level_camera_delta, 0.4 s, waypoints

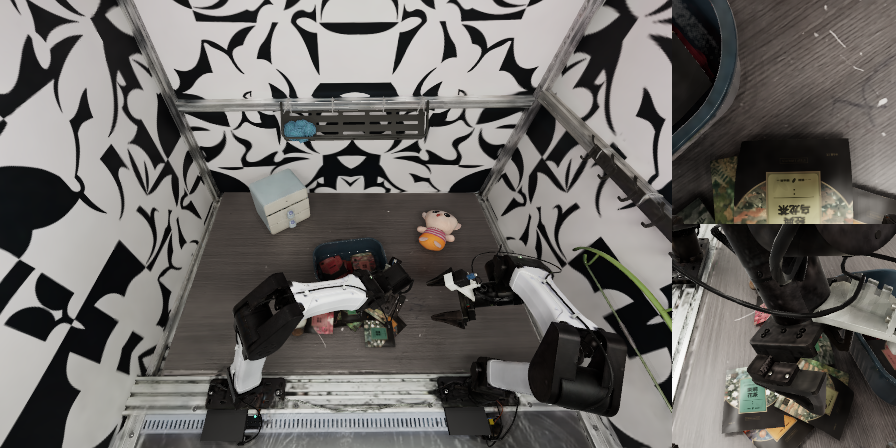R 255 699 310, -91 40 7, 7 0 100, 86. L 137 811 373, 24 89 40, 84 2 -54, 86. Camera 883, 0 78 63, 100 0 0

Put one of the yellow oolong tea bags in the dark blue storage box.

R500500500500500500501 L511524506505500497501
